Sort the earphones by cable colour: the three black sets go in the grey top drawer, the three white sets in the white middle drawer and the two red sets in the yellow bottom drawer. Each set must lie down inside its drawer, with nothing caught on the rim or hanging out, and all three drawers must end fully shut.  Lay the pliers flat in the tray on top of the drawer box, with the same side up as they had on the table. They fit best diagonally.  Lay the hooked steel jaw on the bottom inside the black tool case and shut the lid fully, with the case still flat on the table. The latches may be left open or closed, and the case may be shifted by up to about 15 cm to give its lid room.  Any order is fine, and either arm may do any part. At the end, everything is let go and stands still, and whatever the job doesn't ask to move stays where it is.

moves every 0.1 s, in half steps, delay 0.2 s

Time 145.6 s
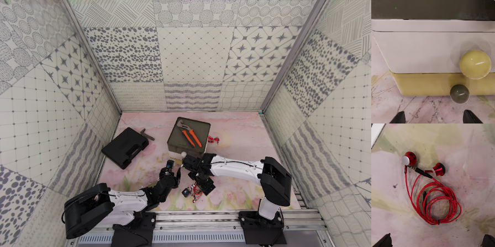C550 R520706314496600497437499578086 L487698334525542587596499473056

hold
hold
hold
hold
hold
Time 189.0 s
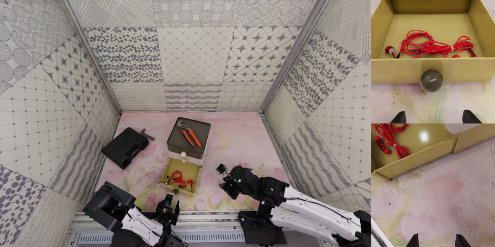C550 R547689314456581539567501574036 L486707297521551584597502475055

L546506550499510497500
L551500551500512496500
L555496559504514493500
L556494569507514493500
L552490549508514491500
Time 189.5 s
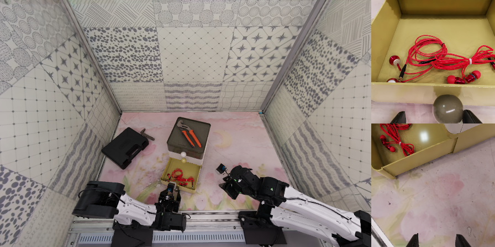C550 R547689314456581539567501574036 L487709310517552584597504478055

L556486554511516490500
L556482564513514487500
L557480581515512484500
L564470586518512478500
L561464560517514477500
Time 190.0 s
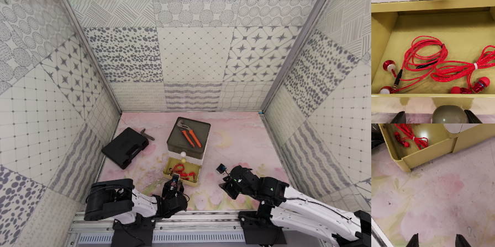C550 R547689314456581539567501574036 L490713322516551585597509476055

L561458557518514476500
L562454556519512474500
L557456560519510474500
L553454550518510476500
L550454541518510476500
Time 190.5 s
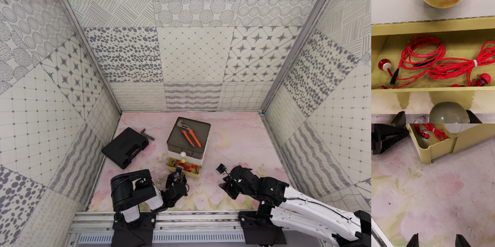C550 R547689314456581539567501574036 L494714333519547586596509474055

L548454537520508475500
L542460534519506477500
L536460530518506478500
L534456529517506477500
L533456530514506478500
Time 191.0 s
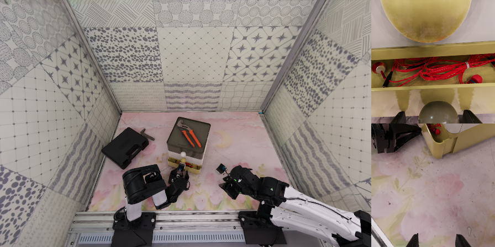C550 R547689314456581539567501574036 L497714338522542588596508472055

L532458525513504480500
L530460524510504480500
L528466523509504482500
L525468520508504484500
L523470517510504485500
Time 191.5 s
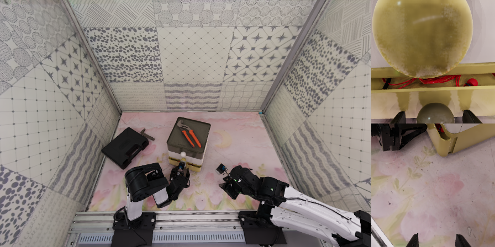C550 R547689314456581539567501574036 L499713340523540589596506472055

L523472512509506486500
L521472511509506486500
L521470511509504486500
L521470511510504485500
L520472510510504485500
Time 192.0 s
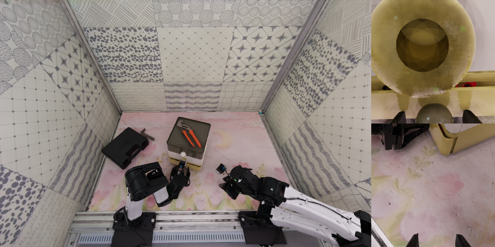C550 R547689314456581539567501574036 L499712341524540589596506472055

L516476508507502488500
L510480506505502492500
L507486504504500493500
L503488502
L503488502
